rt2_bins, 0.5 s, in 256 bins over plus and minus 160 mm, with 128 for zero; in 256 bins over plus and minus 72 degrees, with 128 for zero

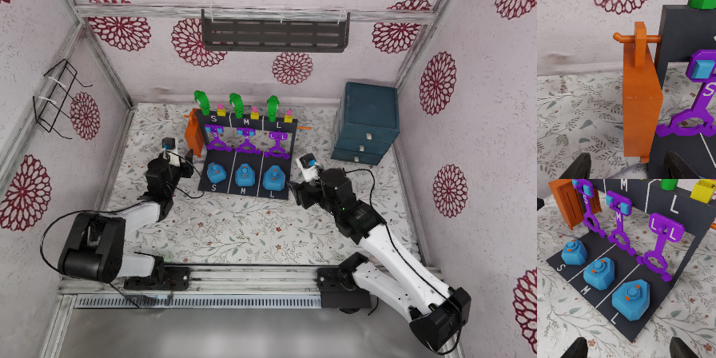R 248 -134 238, 71 49 -50, 57 -82 0, 60. L 391 250 162, 96 -10 -26, -11 -99 0, 58. Camera -150 -33 972, 48 -1 -88, 0 -100 2

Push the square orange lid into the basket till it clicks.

0 128 128 128 128 128 128 91 128 128 128 128 128 128 97
